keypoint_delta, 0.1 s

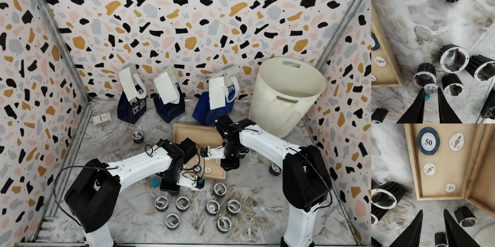R 181 804 436, -2 100 3, 13 -2 99, 41. L -35 800 336, 0 100 0, -16 0 -99, 24. Camera 868, 1 78 63, 100 -2 0

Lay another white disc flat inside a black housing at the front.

R487505530502499491502502500 L520489469511502519505499498
